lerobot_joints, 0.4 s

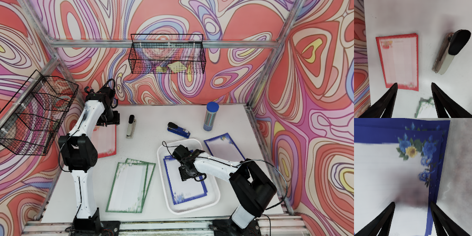R joints 43 96 56 -44 10 27, 239 -124 25, 20 -6 -98, 25 -96 11, 71. L joints -3 129 127 -76 -11 -11, 482 317 131, 19 18 -96, 18 -97 -14, 66. Camera -99 -41 883, 64 -1 -77, -1 -100 0
{"right_j1.pos": 42.8, "right_j2.pos": 96.2, "right_j3.pos": 55.5, "right_j4.pos": -43.7, "right_j5.pos": 10.2, "right_j6.pos": 27.0, "right_grip.pos": 78, "left_j1.pos": -3.0, "left_j2.pos": 129.5, "left_j3.pos": 126.8, "left_j4.pos": -76.3, "left_j5.pos": -10.8, "left_j6.pos": -10.7, "left_grip.pos": 72}

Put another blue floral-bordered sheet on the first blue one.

{"right_j1.pos": 42.5, "right_j2.pos": 96.0, "right_j3.pos": 54.1, "right_j4.pos": -41.3, "right_j5.pos": 6.1, "right_j6.pos": 26.8, "right_grip.pos": 97, "left_j1.pos": -3.0, "left_j2.pos": 129.5, "left_j3.pos": 126.8, "left_j4.pos": -76.3, "left_j5.pos": -10.8, "left_j6.pos": -10.7, "left_grip.pos": 73}
